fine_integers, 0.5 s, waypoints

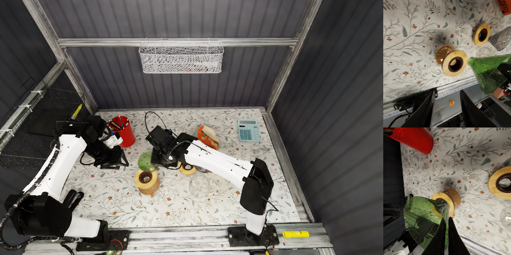R 255 73 201, 28 41 -87, 2 -90 -43, 6. L 237 225 206, -1 -38 -92, 3 -92 38, 43. Camera -127 -57 884, 63 -1 -77, -3 -100 -1
25495,7313,20079,-26746,561,-3910,588,23704,22540,20588,27473,340,-172,4298

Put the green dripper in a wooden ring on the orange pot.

24029,9510,19542,-26855,851,-4018,0,23426,21798,21771,27037,25,-4,4400
